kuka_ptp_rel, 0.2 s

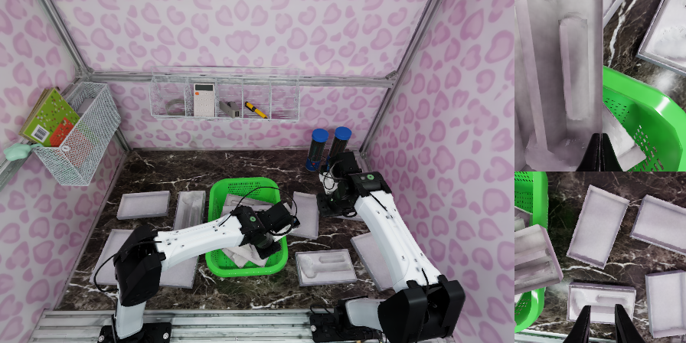R joints 5 76 75 -70 -1 -1, 282 -271 218, 33 3 -94, 11 -99 0, 21. L joints -63 114 94 -50 -8 6, 229 -91 115, 27 -23 -94, -90 -40 -16, 2. Camera -109 -32 876, 64 -4 -77, -5 -100 1

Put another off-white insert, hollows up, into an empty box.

R: PTP_REL {A1 -0.25, A2 -0.12, A3 -0.21, A4 0.34, A5 -1.74, A6 0.24}
R: GRIP(44.6)
L: PTP_REL {A1 0.80, A2 -1.08, A3 1.11, A4 -0.53, A5 1.42, A6 -0.31}
L: GRIP(0.0)
